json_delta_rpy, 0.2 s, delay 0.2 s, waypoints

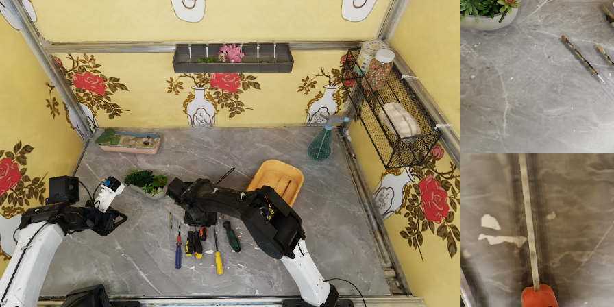R 280 36 21, 17 0 -98, -7 -100 -1, 16. L 237 274 151, 43 -38 -82, -50 -85 13, 32. Camera -130 -63 889, 63 0 -77, -1 -100 -1

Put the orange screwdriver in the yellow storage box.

{"right": {"position": {"x": -2.1, "y": -3.1, "z": 47.2}, "rotation": {"roll": -0.4, "pitch": 0.3, "yaw": -0.1}, "grip": 0.00}, "left": {"position": {"x": -0.3, "y": -0.3, "z": 0.6}, "rotation": {"roll": 0.1, "pitch": -0.1, "yaw": 0.3}, "grip": 0.35}}
